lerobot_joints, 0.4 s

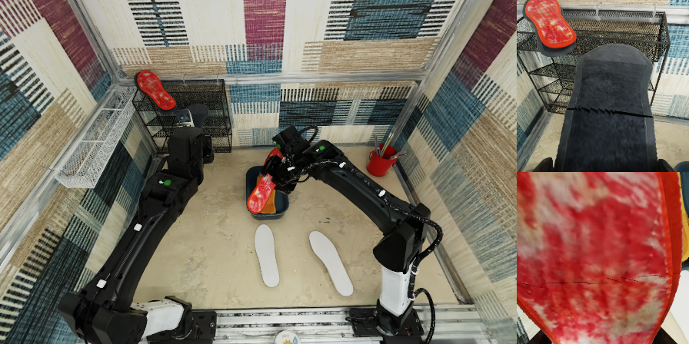R joints 41 112 117 -61 -8 69, 365 30 251, 32 46 -83, -36 -75 -56, 63. L joints -20 75 82 -27 -30 -8, 405 251 396, 93 21 -30, 20 -98 -5, 63. Camera -94 58 866, 63 1 -78, -2 -100 -2
{"right_j1.pos": 40.7, "right_j2.pos": 111.8, "right_j3.pos": 116.8, "right_j4.pos": -60.8, "right_j5.pos": -8.1, "right_j6.pos": 68.9, "right_grip.pos": 68, "left_j1.pos": -19.8, "left_j2.pos": 75.4, "left_j3.pos": 82.2, "left_j4.pos": -26.5, "left_j5.pos": -30.2, "left_j6.pos": -7.8, "left_grip.pos": 69}

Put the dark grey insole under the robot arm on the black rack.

{"right_j1.pos": 40.7, "right_j2.pos": 111.8, "right_j3.pos": 116.8, "right_j4.pos": -60.8, "right_j5.pos": -8.1, "right_j6.pos": 68.9, "right_grip.pos": 24, "left_j1.pos": -19.7, "left_j2.pos": 75.0, "left_j3.pos": 84.8, "left_j4.pos": -20.8, "left_j5.pos": -34.2, "left_j6.pos": -5.4, "left_grip.pos": 24}
